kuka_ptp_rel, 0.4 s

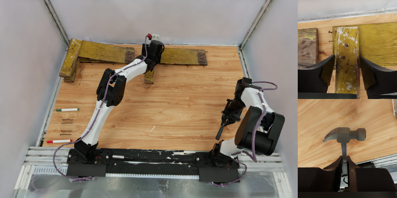R joints -19 82 48 -57 0 10, 176 -357 54, -2 0 -100, -49 -87 0, 10. L joints -33 145 119 -7 -29 -11, 592 21 67, 87 2 -49, -4 -99 -10, 58. Camera -179 6 934, 48 2 -88, 3 -100 -1

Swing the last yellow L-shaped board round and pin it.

R: GRIP(0.0)
L: PTP_REL {A1 -0.02, A2 -0.02, A3 0.19, A4 -0.19, A5 -0.07, A6 -0.04}
L: GRIP(17.0)
